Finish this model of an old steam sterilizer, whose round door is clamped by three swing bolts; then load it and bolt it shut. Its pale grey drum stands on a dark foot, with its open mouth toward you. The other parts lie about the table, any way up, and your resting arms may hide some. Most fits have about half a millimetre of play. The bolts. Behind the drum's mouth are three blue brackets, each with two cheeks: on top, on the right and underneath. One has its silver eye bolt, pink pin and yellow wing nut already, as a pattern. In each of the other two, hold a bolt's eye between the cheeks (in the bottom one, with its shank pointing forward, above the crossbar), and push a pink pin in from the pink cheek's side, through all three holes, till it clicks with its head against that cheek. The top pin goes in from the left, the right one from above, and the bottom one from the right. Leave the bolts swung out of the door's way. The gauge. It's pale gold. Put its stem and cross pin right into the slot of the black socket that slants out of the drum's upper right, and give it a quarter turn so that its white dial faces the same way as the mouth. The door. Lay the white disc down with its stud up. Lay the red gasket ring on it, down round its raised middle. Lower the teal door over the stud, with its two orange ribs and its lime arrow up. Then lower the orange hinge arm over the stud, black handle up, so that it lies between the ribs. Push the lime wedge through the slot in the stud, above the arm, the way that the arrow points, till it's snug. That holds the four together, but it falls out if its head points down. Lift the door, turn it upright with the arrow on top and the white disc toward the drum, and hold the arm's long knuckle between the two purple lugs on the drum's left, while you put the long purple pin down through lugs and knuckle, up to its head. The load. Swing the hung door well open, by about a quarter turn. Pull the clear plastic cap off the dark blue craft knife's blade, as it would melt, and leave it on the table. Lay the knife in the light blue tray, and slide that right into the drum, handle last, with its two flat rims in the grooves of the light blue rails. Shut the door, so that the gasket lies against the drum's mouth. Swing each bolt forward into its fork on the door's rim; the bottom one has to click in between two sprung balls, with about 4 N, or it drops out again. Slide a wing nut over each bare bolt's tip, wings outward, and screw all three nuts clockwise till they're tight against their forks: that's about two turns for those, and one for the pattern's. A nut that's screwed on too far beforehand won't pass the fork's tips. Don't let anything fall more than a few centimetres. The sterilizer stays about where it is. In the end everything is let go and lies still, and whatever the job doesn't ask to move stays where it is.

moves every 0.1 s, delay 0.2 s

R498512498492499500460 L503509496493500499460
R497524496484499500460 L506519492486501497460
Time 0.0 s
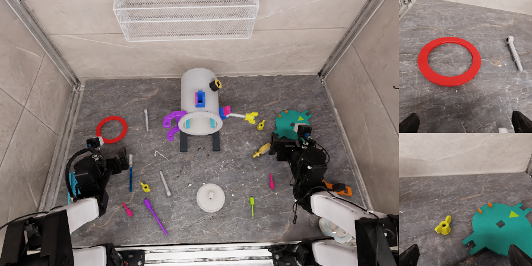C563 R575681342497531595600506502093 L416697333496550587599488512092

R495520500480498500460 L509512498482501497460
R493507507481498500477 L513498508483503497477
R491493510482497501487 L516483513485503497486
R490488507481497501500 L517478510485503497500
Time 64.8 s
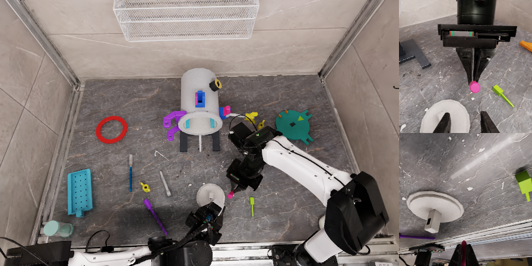C563 R526690293471589464580502440006 L513678280555536576581500441028

R498496496 L509496499
R500498497 L506498500
L505498501
L505498501
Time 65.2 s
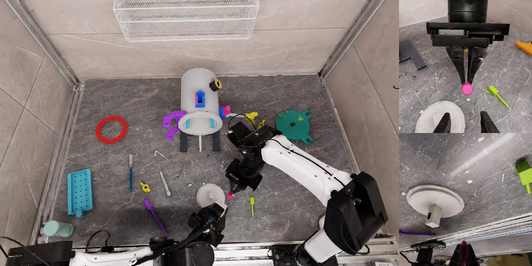C563 R525688292471588462580501439006 L514677279556536574580499440028

L505498501
L504498501
L502499500
hold
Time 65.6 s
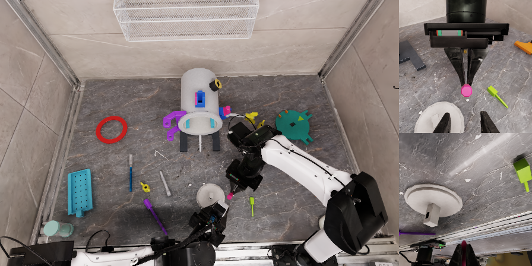C563 R525688291471588462579500439006 L515677279557536574580500439028

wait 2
L507501507500501499500
L512502512
L515501513499501497500
L513499514500500496500
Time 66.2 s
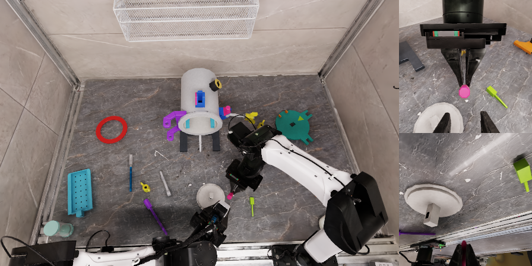C563 R525688291471588462579500439006 L516678280557537574579501439028

L511497512500500495500
L509497511500500496500
L507497511500500496500
L506497510500500497500
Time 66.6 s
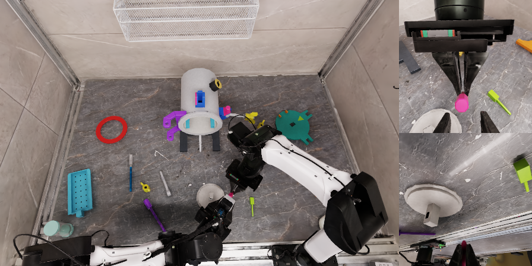C563 R525688291471588462579500439006 L520680283557538573579501439028

L505498510
L505500510500499498500
L504499508
L503498506
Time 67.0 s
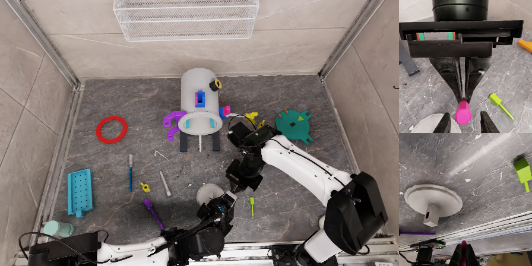C563 R525688291471588462579500439006 L521681286557538573579501439028

L502496504501499497500
L501495504501499497500
L501495504501499497500
L500495504501499497500
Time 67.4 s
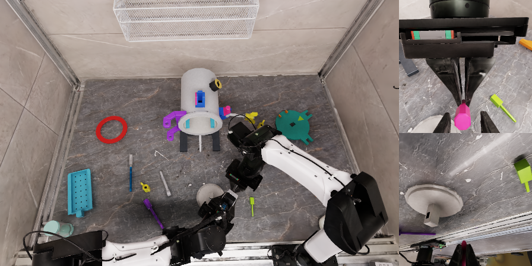C563 R525688291471588462579500439006 L522682287556538573579501439028

L500496504
L500498503
hold
hold
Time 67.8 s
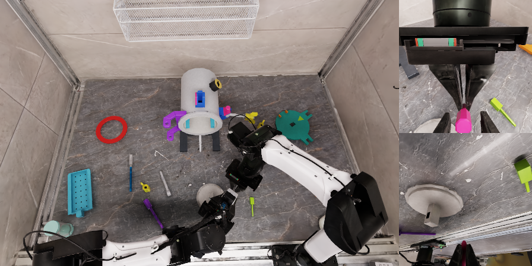C563 R525688291471588462579500439006 L522681287557536574579500439028

hold
hold
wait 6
L499501500499500501478
L499501500499500501478
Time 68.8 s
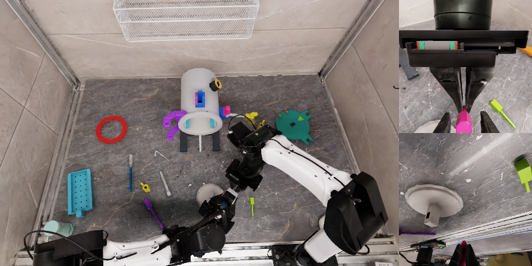C563 R525688291471588462579500439006 L522681288557536574579499439028

L499501500499500501490
L499501499499500500494
L499501499499500500494
L499501499499500500494
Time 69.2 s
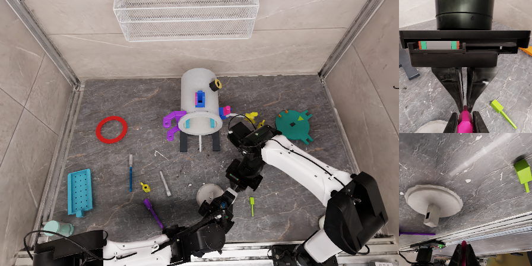C563 R525688291471588462580500439006 L522681288557536574580500440013

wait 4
R500500500500500500522
R500500500500500501522
R500500500500500500516
L501496500
L502494501
L502494501
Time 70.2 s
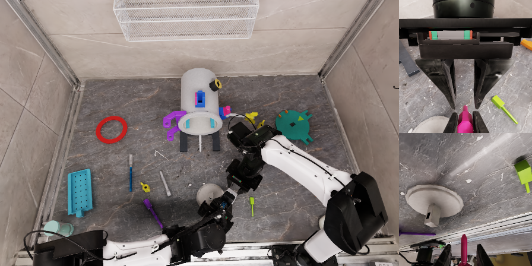C563 R525688292471588462580500439026 L522682287556539573579500439013

L502494501
L502494501
L501495501
L500497501501500499490
L497499499500500501490
L493501496
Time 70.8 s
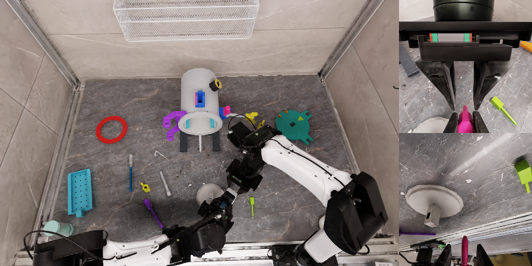C563 R525688292471588462580500439026 L522682288556538574579500439013

L484501493497499503490
L475504491496499505490
L464506488494498506490
L457508485492498506490
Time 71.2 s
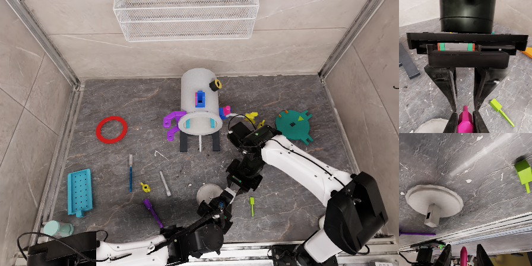C563 R525688292471588462580500439026 L520679287557536574580497440013

L466512487493498506490
L464514487493498506490
L461518486493498506490
L460519487493498507490
